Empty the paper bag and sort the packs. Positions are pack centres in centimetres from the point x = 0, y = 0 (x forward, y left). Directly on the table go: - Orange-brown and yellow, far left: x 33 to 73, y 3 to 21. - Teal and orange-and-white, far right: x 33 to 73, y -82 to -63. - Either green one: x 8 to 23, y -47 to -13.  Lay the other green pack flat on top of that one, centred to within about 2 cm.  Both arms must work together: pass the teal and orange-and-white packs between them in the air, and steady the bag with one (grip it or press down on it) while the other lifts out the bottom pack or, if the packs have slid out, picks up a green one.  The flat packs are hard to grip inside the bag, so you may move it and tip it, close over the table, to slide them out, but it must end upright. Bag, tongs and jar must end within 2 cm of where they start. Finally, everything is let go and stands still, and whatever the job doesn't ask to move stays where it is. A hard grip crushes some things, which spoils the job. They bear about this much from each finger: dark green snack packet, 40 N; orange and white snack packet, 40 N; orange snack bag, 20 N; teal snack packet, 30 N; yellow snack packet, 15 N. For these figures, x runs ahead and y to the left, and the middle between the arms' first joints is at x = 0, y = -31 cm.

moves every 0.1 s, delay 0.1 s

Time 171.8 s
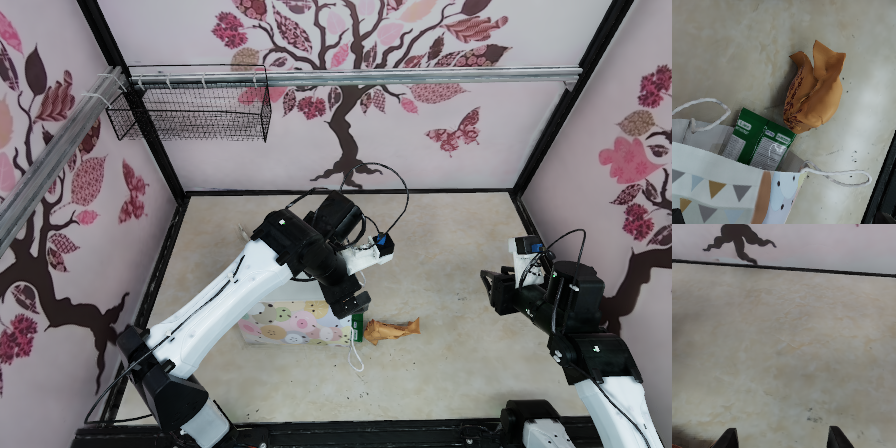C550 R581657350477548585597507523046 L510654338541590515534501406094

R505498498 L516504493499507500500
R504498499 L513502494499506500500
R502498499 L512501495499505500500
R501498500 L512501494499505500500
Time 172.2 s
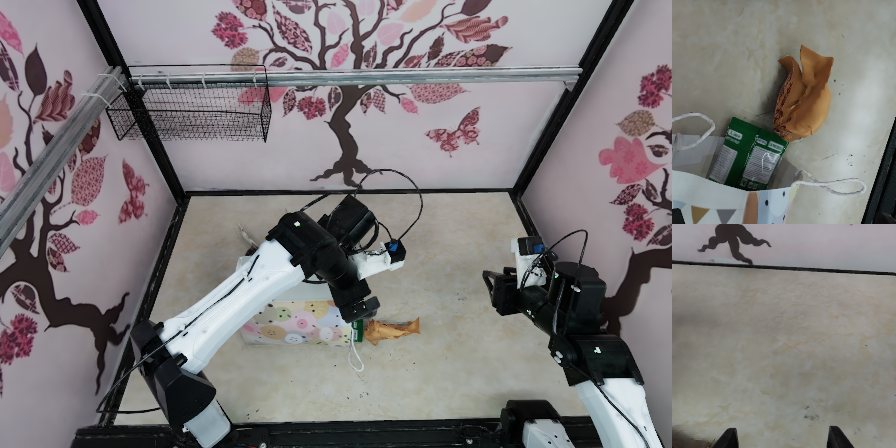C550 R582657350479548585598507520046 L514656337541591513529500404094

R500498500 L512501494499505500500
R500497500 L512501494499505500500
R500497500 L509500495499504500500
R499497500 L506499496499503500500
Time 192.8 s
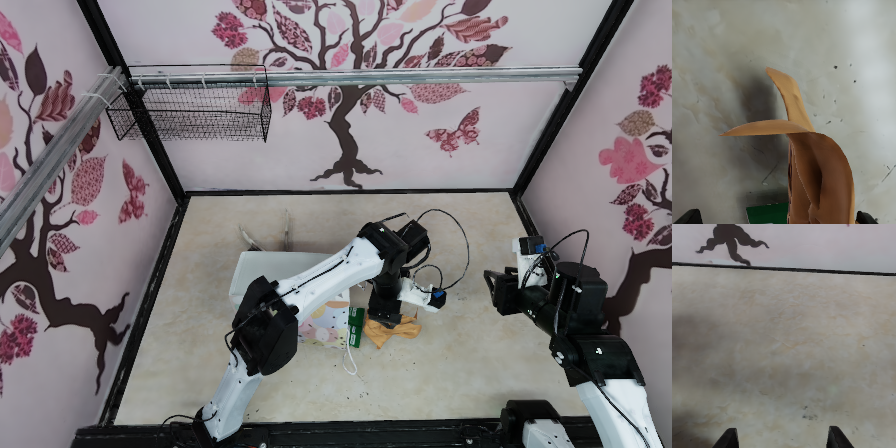C550 R583657349480548585598507520045 L534686342522597493469500405076

L501477496496501494500
L501486497497501496500
L503490498498501496500
L503492499499501496500
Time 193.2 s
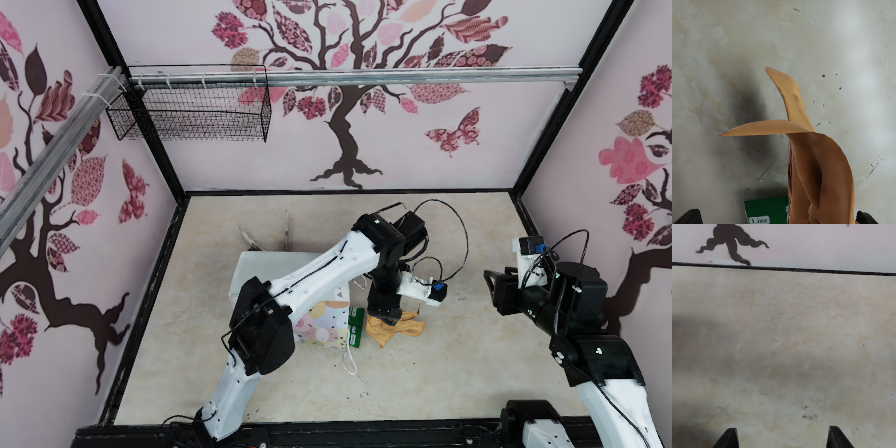C550 R583657349480548585598507520045 L534681341525596490470498405076

L504492500499501496500
L503492501500501496500
L503493501501501497500
L501496501
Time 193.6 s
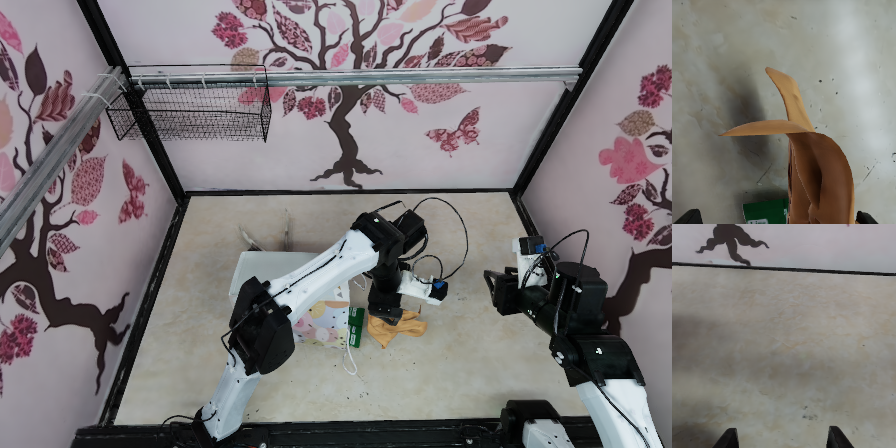C550 R583657349480548585598507520045 L534680341528595489470497405076

L501497501
L501498501
L501498501
hold
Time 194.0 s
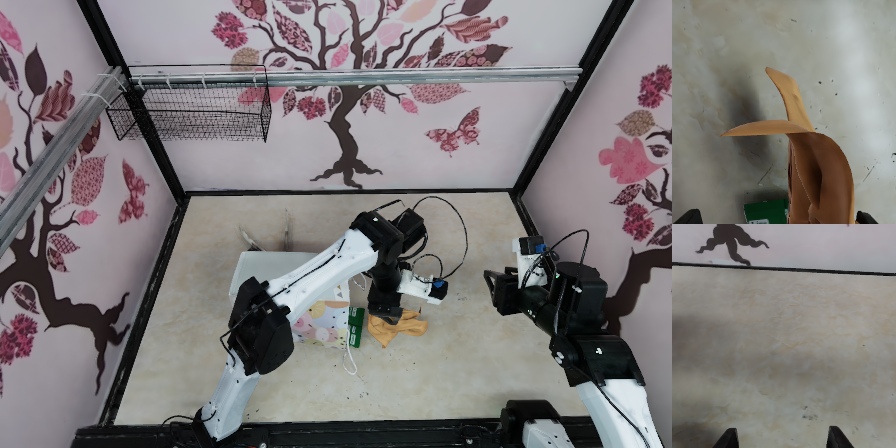C550 R583657349480548585598507520045 L534679341528595489469498405076

hold
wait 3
L502485499500495496500
L502470498499490493500
L503463497499487491500
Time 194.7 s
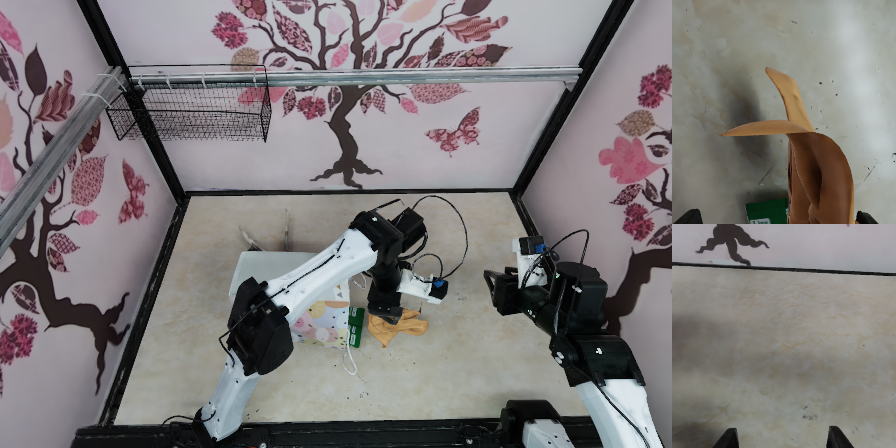C550 R583657349480548585598507520045 L534678341530595489470499405076

L500456497498484489500
L496457496496482489500
L496465497495483491500
L494466498495482491500
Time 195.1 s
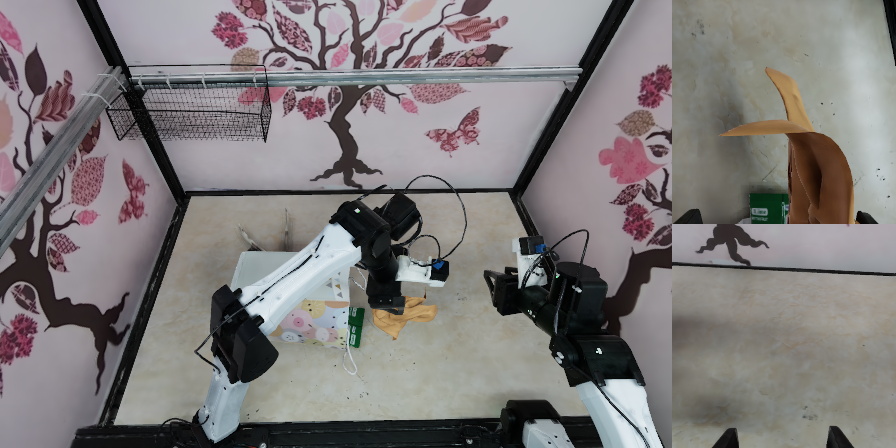C550 R583657349480548585598507520045 L534663340542591496483503402076

L492466499495481491500
L492469499495482492500
L487467501495481492500
L484468503496480492500
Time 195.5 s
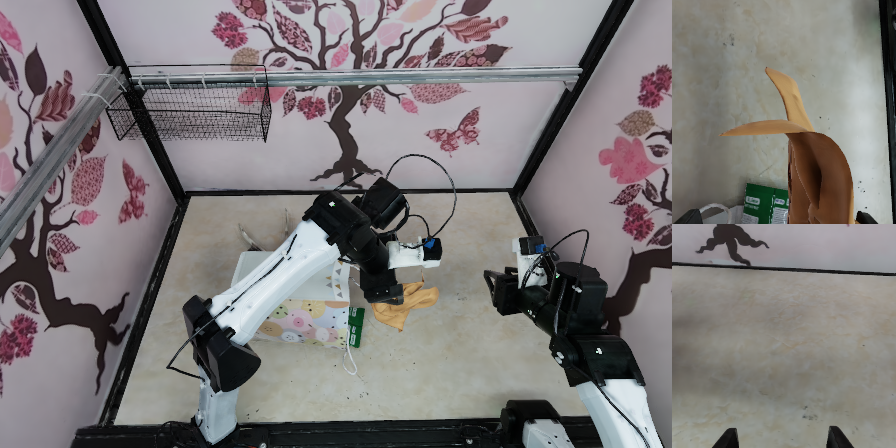C550 R583657349480548585598507520045 L531652339550587501497503400076

L484473504496482493500
L479475506497480494500
L474478508497479495500
L477487510497481497500
